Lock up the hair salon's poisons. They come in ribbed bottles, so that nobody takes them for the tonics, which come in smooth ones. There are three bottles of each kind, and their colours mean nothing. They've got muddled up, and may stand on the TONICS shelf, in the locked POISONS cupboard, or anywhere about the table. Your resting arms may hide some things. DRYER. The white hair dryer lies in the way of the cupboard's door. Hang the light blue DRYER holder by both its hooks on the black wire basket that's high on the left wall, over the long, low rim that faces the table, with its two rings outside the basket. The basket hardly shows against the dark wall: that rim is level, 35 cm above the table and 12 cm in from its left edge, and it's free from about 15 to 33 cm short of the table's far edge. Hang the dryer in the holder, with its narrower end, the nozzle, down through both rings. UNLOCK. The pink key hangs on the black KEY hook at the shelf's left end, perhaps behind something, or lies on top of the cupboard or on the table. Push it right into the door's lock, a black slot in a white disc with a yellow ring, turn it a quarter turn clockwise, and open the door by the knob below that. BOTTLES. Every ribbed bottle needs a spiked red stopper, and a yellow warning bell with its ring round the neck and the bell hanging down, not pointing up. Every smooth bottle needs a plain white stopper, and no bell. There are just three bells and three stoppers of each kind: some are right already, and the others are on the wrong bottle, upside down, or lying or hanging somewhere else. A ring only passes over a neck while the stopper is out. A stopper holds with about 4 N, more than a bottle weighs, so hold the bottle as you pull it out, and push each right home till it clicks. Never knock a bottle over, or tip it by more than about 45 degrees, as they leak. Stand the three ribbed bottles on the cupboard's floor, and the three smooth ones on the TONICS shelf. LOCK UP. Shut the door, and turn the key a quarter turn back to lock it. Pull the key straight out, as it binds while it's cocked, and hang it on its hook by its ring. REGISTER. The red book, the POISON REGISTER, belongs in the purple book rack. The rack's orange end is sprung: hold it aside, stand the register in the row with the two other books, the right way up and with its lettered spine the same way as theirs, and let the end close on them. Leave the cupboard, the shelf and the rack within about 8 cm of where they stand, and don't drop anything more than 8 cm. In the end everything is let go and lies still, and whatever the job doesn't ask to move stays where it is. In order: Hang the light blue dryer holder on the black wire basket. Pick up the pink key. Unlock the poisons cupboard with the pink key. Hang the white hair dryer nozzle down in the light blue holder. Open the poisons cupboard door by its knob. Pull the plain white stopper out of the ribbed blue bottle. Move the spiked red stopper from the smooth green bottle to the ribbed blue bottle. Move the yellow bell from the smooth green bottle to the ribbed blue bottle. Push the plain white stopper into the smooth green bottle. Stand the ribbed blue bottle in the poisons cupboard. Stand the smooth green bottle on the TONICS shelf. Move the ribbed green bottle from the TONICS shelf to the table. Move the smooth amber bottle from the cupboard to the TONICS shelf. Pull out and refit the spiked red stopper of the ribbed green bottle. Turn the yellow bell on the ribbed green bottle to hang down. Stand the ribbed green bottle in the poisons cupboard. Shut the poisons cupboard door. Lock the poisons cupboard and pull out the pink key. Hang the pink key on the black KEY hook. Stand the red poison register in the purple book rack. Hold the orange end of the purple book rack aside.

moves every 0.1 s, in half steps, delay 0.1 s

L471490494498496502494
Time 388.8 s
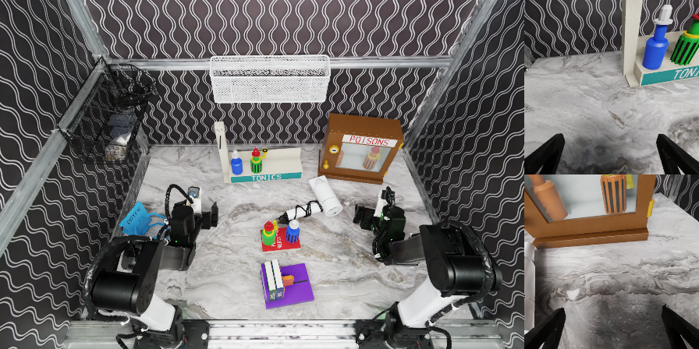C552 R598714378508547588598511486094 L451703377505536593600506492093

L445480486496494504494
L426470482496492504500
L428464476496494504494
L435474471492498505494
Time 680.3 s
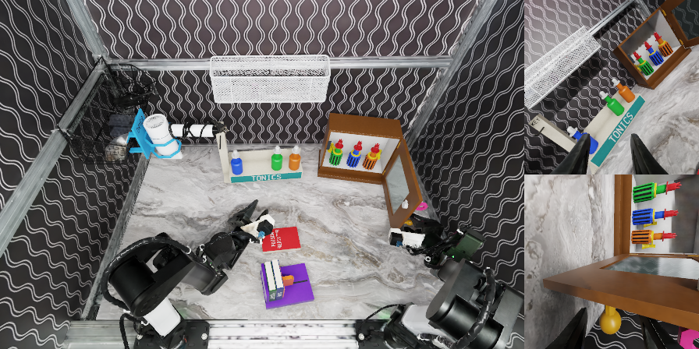C552 R621702359485541590505409542051 L502680359551492586567566466041

R508510505498506498500
R512508501498506498500
R512510499496506498500
R510508499496506498500
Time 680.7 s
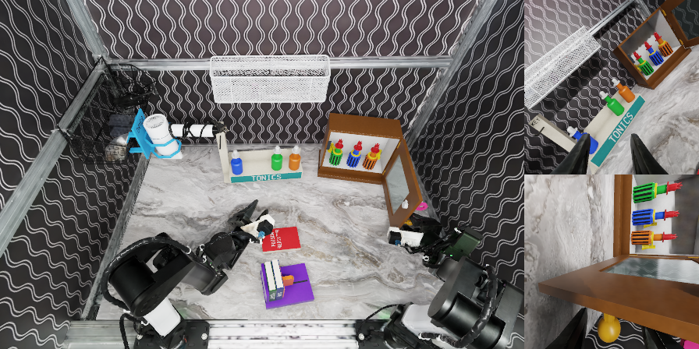C552 R620702360485541590505409542051 L502680359551492586567566466041

R510508499496506498500
R508508499498506498500
R506506500
R504504500
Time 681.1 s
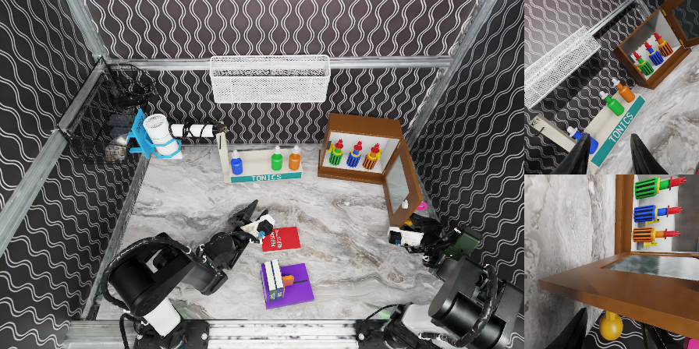C552 R622703360488542590505410543051 L502680359551492586567566466041

hold
hold
R498502498
R496502498
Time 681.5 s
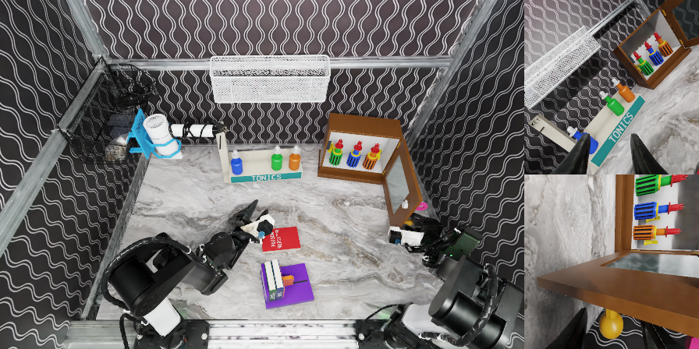C552 R622703360489542590505410543051 L502680359551492586567566466041

R496504496
R496504496
R496504496
R498504496
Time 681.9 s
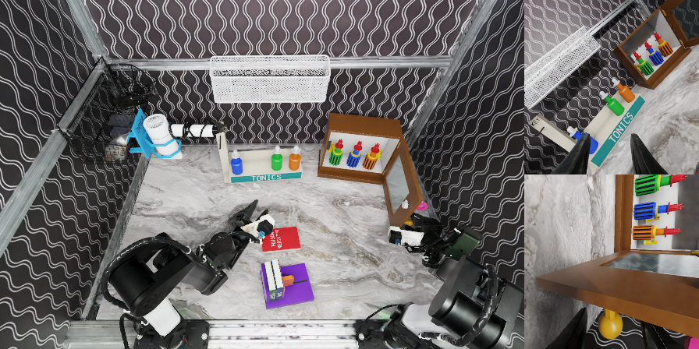C552 R622703360489542590505410543051 L502680359551492586567566466041

hold
hold
hold
R498500500500498500464
R500500500500498500464
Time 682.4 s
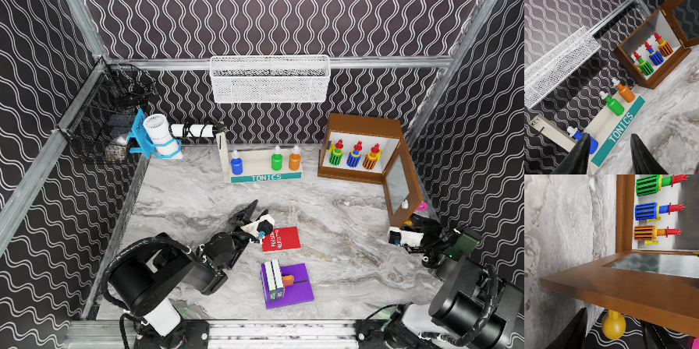C552 R622703360489542590505410543033 L502680359551492586567566466041

R500498500500498500482
R500496502500498500495
R498496502500498500495
R498496502500498500495
R500496500500498500505
R500496500
R498496502
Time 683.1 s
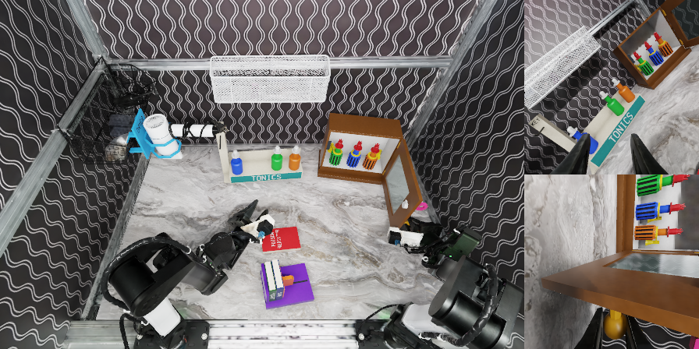C552 R622703360489543590505410543020 L502680359551492586567566466041

R496498502
hold
hold
R476498502502500504500
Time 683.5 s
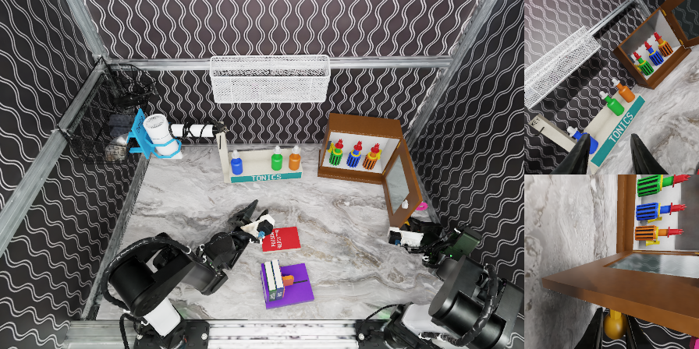C552 R622703360488543590505410544020 L502680359551492586567566466041

R454498504503502508500
R428498508505504514500
R415496513507506517500
R427496514507510517500
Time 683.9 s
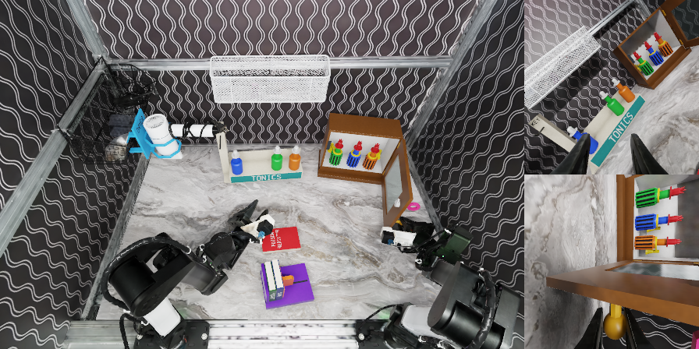C552 R611703361483542589509410543020 L502680359551492586567566466041

R433496519509514517500
R436496525511516517500
R440494525511516517500
R440494531514516519500
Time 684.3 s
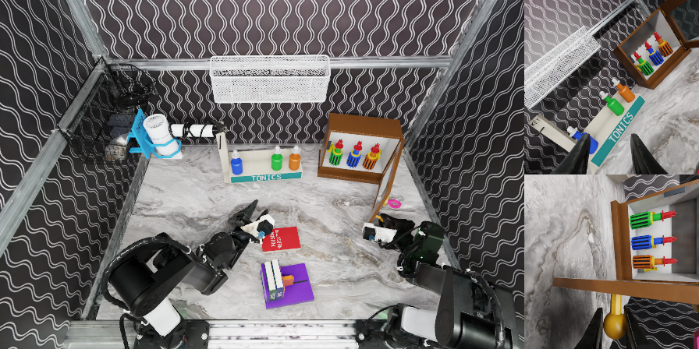C552 R596703365481537591517410540020 L502680359551492586567566466041

R441494537514518519500
R445494537516516519500
R449494540516518519500
R448494546516516519500
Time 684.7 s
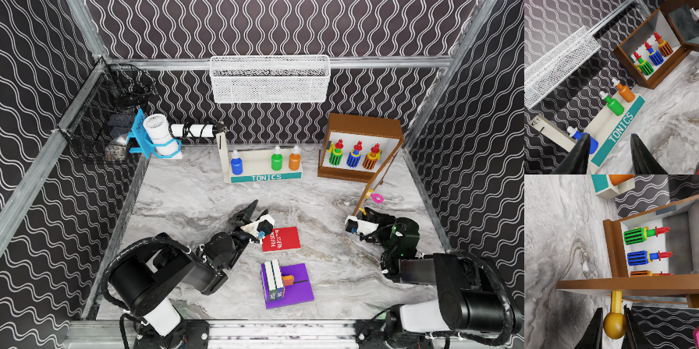C552 R586703371481531593523409535020 L502680359551492586567566466041

R452494546516516519500
R454494552518516519500
R456494556518516519500
R460494553517514517500
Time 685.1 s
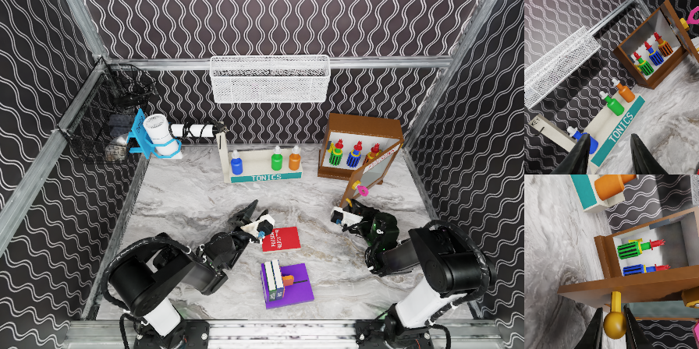C552 R575703382482522596531409526020 L502680359551492586567566466041

R464494557517516517500
R467494561517520515500
R469496561515520513500
R475496564515522513500
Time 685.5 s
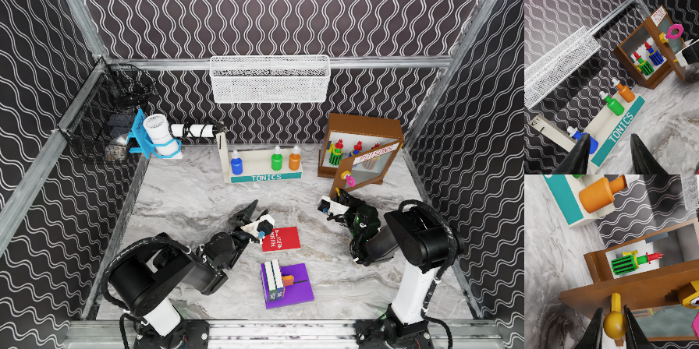C552 R569703391486515598536409519020 L502680359551492586567566466041

R477496568515522511500
R481496564515522511500
R485496567517522511500
R489496565517520509500
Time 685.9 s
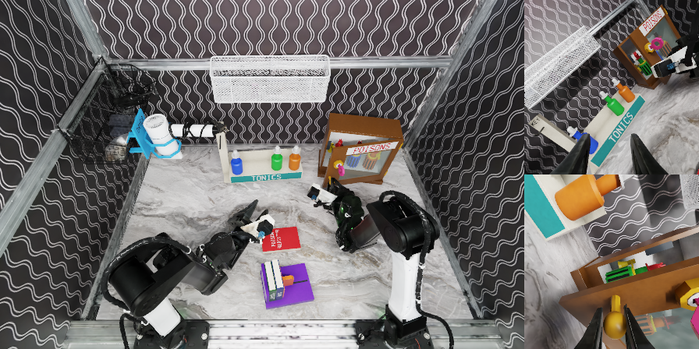C552 R564703403494509599539408510020 L502680359551492586567566466041

R491496565517520509500
R497498536513514507500
R500498528508516505500
R502498524506518506500
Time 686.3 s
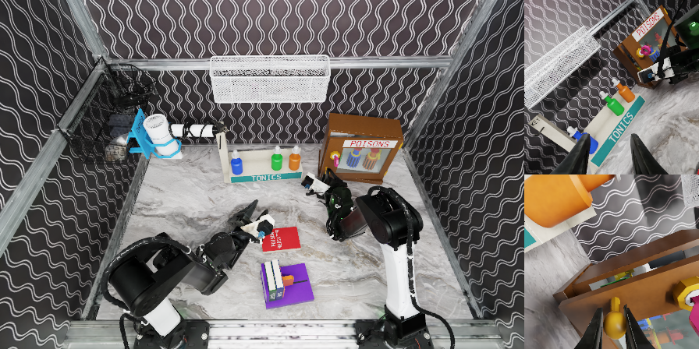C552 R563703412500504600540409503020 L502680359551492586567566466041

R500498530506520506500
R502498520506516506500
R503498514506516506500
R503500512506514506500
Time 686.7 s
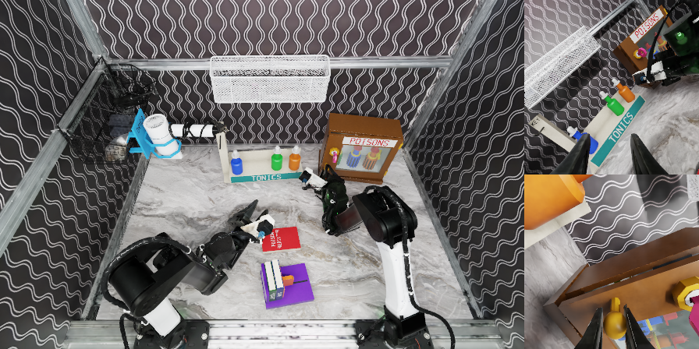C552 R563703417506503600540409500020 L502680359551492586567566466041

R503498514506516506500
R503498514506516506500
R503500514506516506500
R503500514506516506500
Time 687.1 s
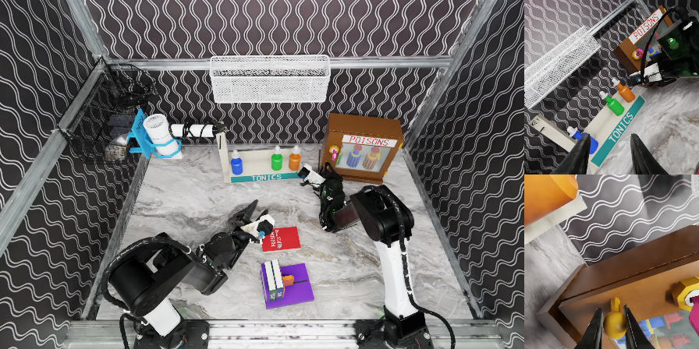C552 R563703420511503599540408498020 L502680359551492586567566466041

R503498508506512506500
R501498508506510506500
R501498508506506506500
R501498508504506506500
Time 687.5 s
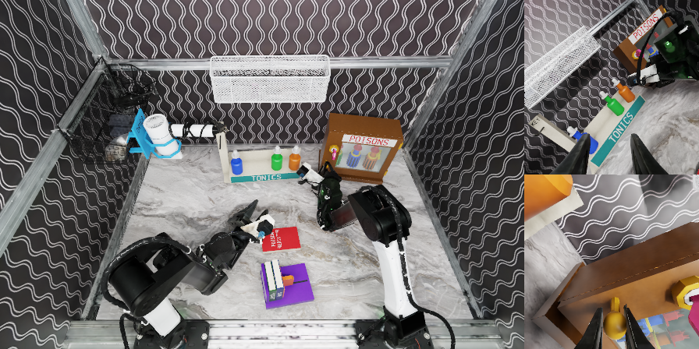C552 R563703420515502599540409496020 L502680359551492586567566466041

R501500508504504506500
R501498508506504506500
R501498508506504506500
R501500508506504506500
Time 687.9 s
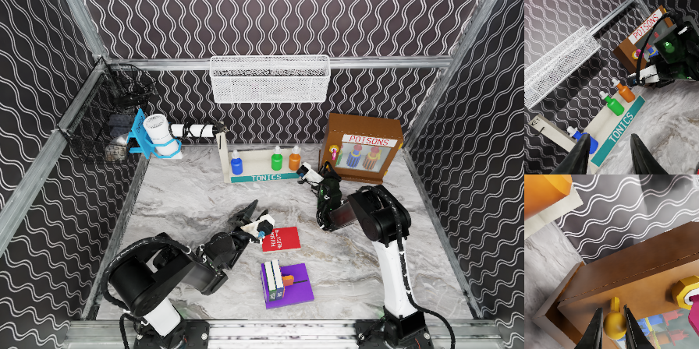C552 R563703420516502599540408496020 L502680359551492586567566466041

R501498508506502506500
R500498504502500502529
R500498500498500500529
R504500498498500500517
R507500493
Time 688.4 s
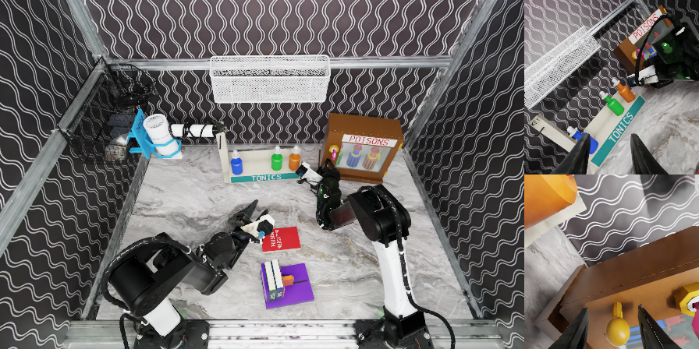C552 R562704421513505599539408499048 L502680359551492586567566466041

R511492493504506502500
R511486493506506504500
R514486495506508504500
R514486495506508504500
R514486495506506504500
R512486495506506504500
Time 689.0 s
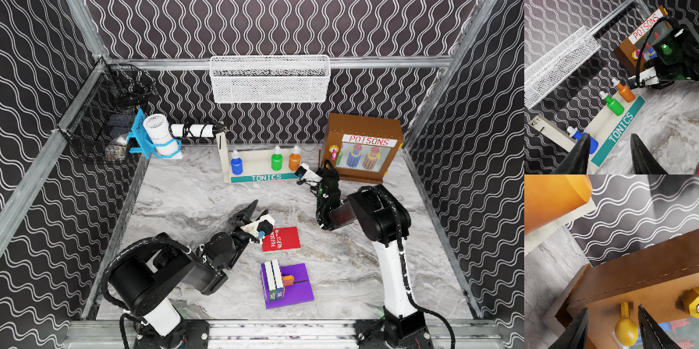C552 R562704421513505599539408500048 L502680359551492586567566466041

R510486495506506504500
R506486498506504504500
R504490500
R502494500
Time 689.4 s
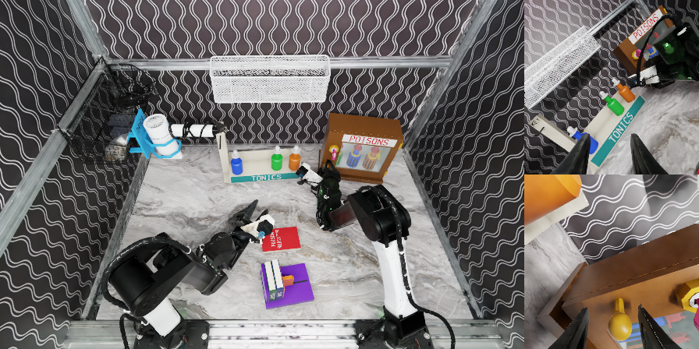C552 R563703420515503599539408497048 L502680359551492586567566466041

hold
hold
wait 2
R496500474
R492500446
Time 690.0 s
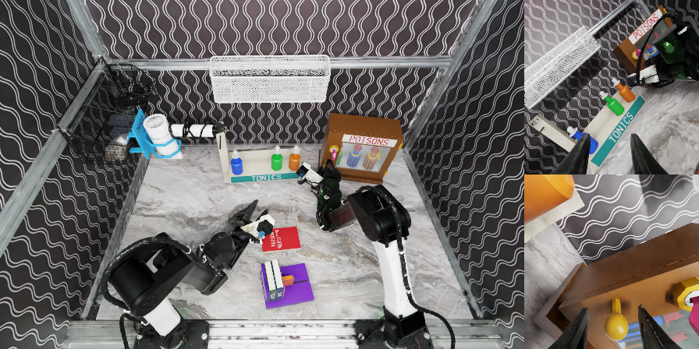C552 R563703420515503599540408497048 L502680359551492586567566466041

R489498435501500510500
R481488437506500522500
R485480461509500535500
R492480479512502545500
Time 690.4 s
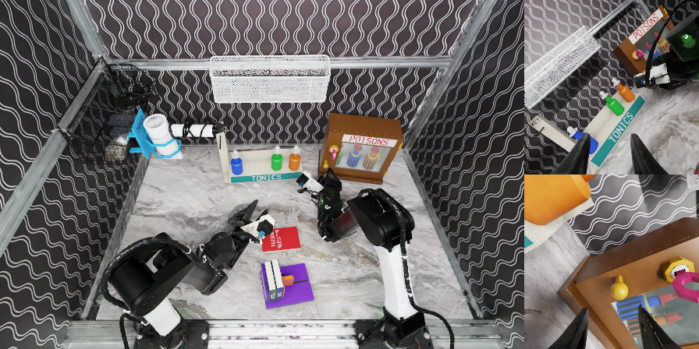C552 R561703409514505599546411498048 L502680359551492586567566466041

R499478492512502551500
R499480492510502553500
R497478490508500554500
R497474490508500556500
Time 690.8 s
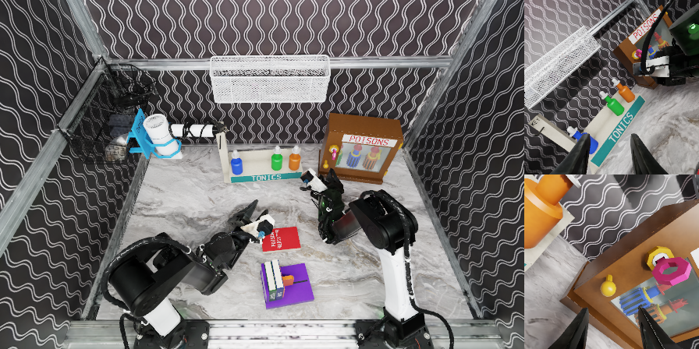C552 R562699408515502599567426491048 L502680359551492586567566466041

R497476490508500556500
R497482490504500554500
R497486488504498552500
R499486488502498552500
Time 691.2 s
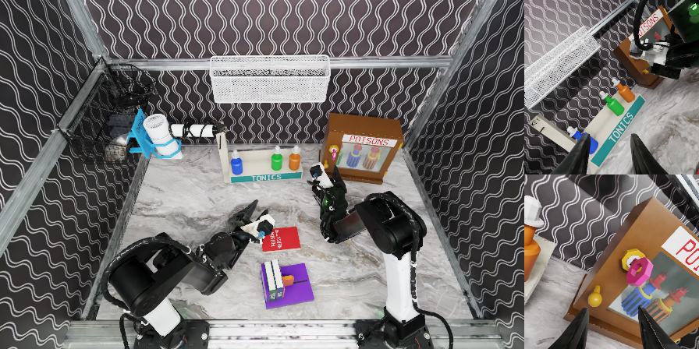C552 R562692406515499599584448487048 L502680359551492586567566466041

R499486490502498552500
R499486492502498552500
R501488492502498552500
R503490492502498550500
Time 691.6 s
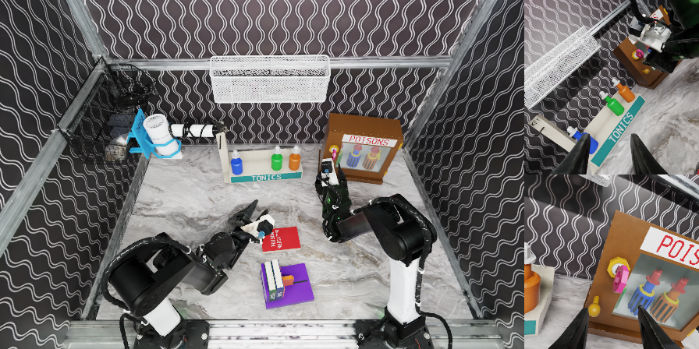C552 R563686405515497599595474485048 L502680359551492586567566466041

R503492492502498550500
R506492494502498550500
R504502496499498534500
R500512498496498520500
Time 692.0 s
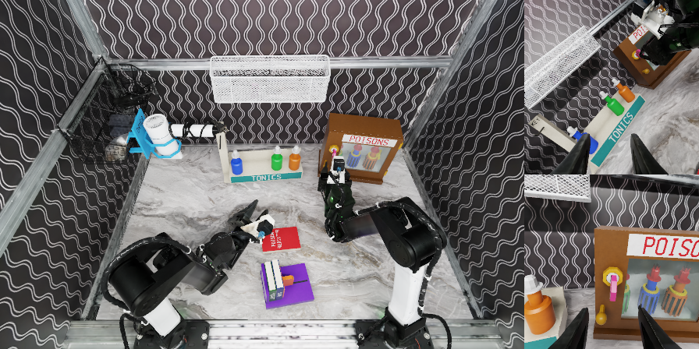C552 R564681403515496599599499485048 L502680359551492586567566466041

R496520500493498507500
R496524502492498501500
R498522502492498499500
R498520502492498497500
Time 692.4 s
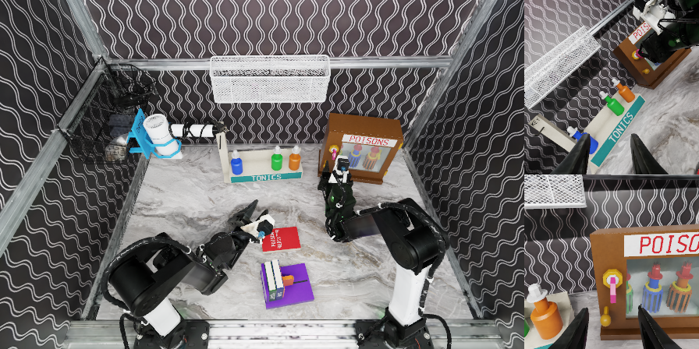C552 R564682403515497599599504485048 L502680359551492586567566466041

R496518502492498497500
R496514500494498496500
R498508500
R498504500
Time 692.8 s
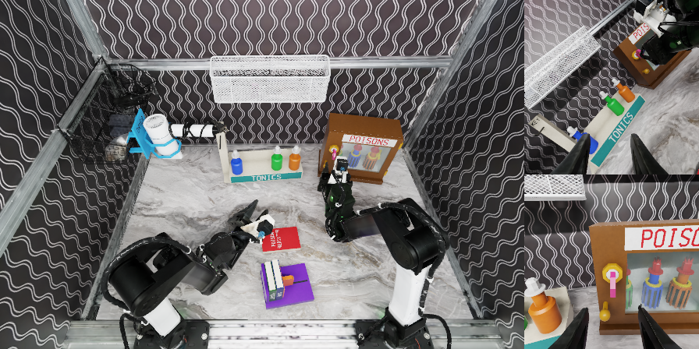C552 R564684403515500599599502485048 L502680359551492586567566466041

hold
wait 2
R502500522
R505500540
R506500554
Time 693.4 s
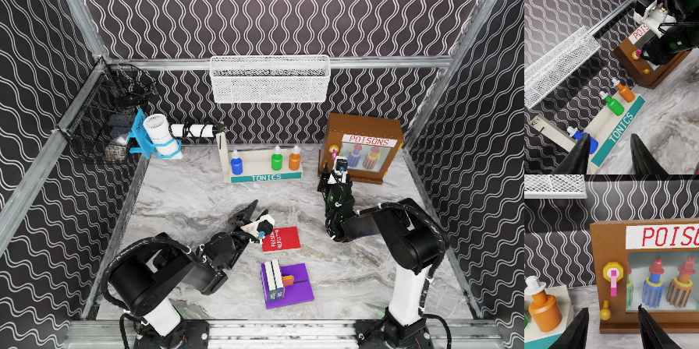C552 R564683405515500599599502485048 L502680359551492586567566466041

R506506554
R502514544
R499516536
R499512532
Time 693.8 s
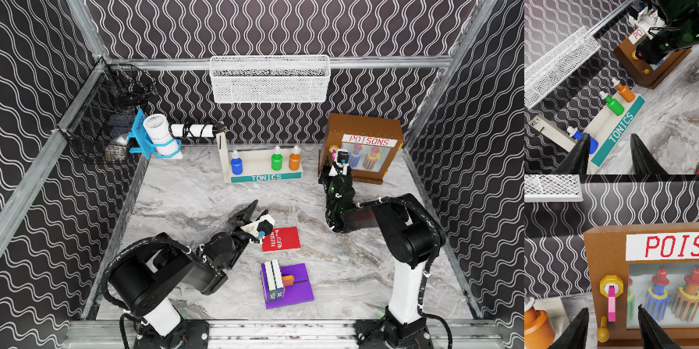C552 R565682411515499599599503485048 L502680359551492586567566466041

R500512530
R502512528
R502512528
R500512528
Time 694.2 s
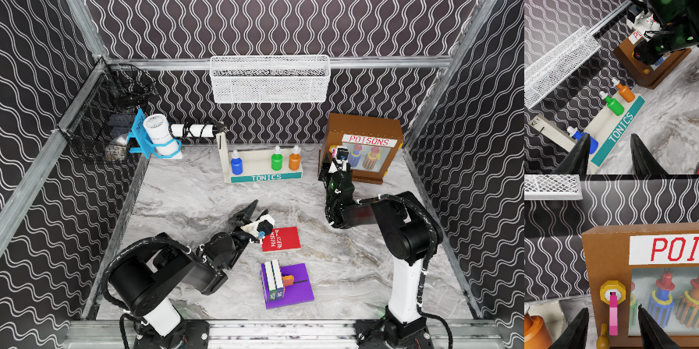C552 R566682414515500599599503485048 L502680359551492586567566466041

R500510522
R499510516
R499510512
R499510512
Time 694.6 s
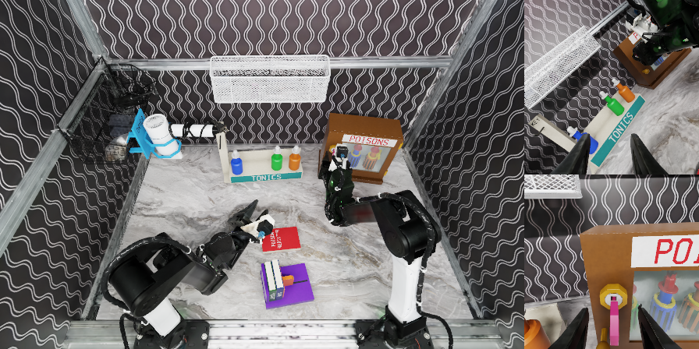C552 R566683415514500599599502486048 L502680359551492586567566466041

R501510512
R501508510
R500506504
hold
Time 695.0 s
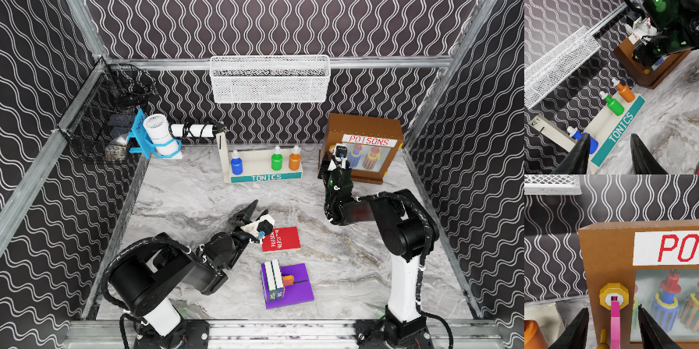C552 R566684417515501599599502485048 L502680359551492586567566466041

hold
hold
R500498500502500500460
R500500500502500500460
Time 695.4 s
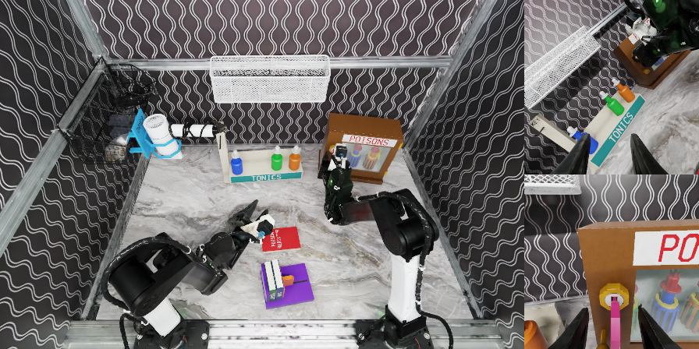C552 R566684417515501599599502485028 L502680359551492586567566466041

R500500500502500500473
R500498500502500500494
R498496500502500500495
R498496500502500500495
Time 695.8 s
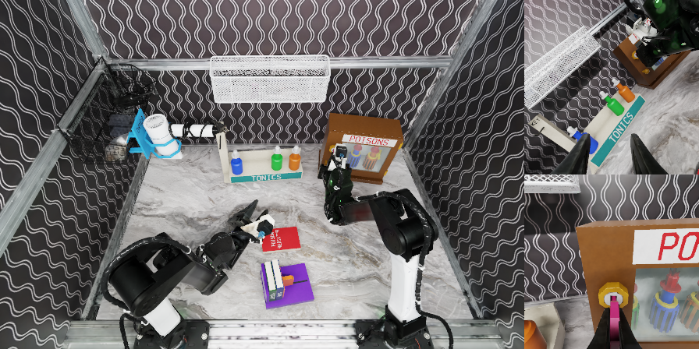C552 R566684417515501599599502485007 L502680359551492586567566466041

R498496500502500500495
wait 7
R500496504
R500496506
R500496506
R498496506
R498496506
R498496506
R498496506
R498496506
R498496506
R498496506
R498496506495500460495
R498496506490500423495
R498496506483500389495
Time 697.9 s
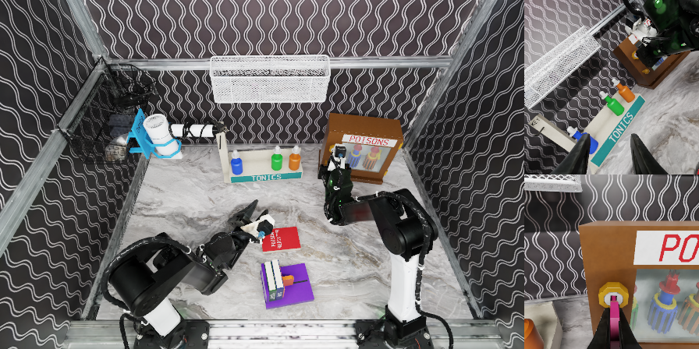C552 R566684417515500599598489485007 L502680359551492586567566466041

R500496506482500373495
R500496506479500365495
R498496506479500361495
R498496506479500359495
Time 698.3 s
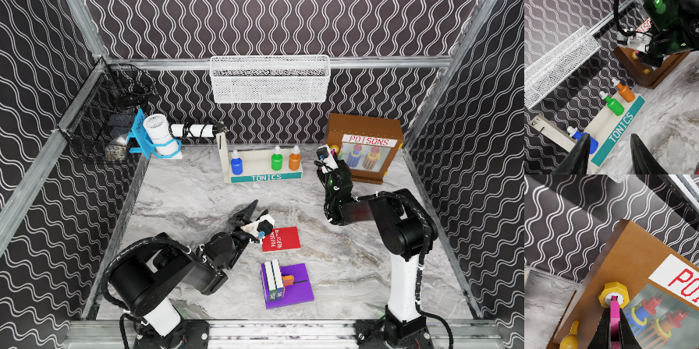C552 R566684417515500599574433489007 L502680359551492586567566466041

R498496506479500357495
R498498506477500357495
R498498506477500357495
R498498506484500395495
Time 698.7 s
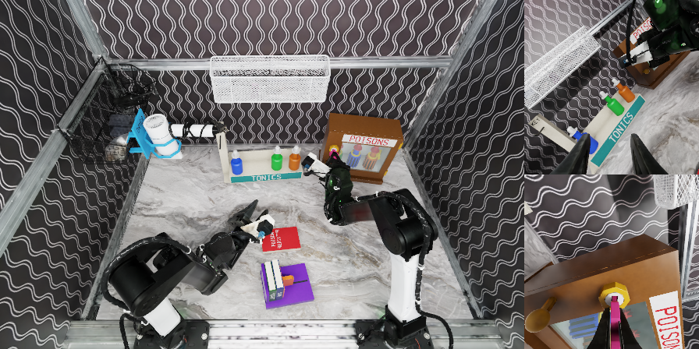C552 R567684417516500599508400499007 L502680359551492586567566466041

R498498506489500435495
R496498506493500466495
R498498506497498482495
R498498506497498490495
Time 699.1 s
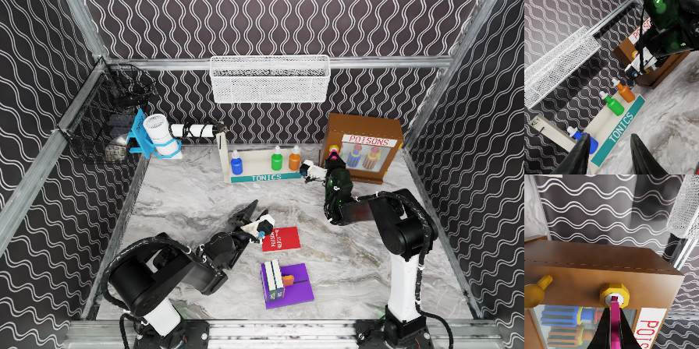C552 R566684417516500599489401502007 L502680359551492586567566466041

R498500506498498494495
R496498506
R496500506
R496500496
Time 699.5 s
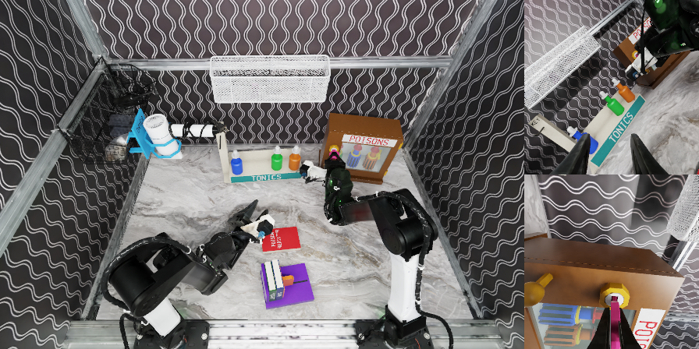C552 R566684417516500599487401502007 L502680359551492586567566466041

R495500488
R492500471
R493500458
R497500456
R495500458
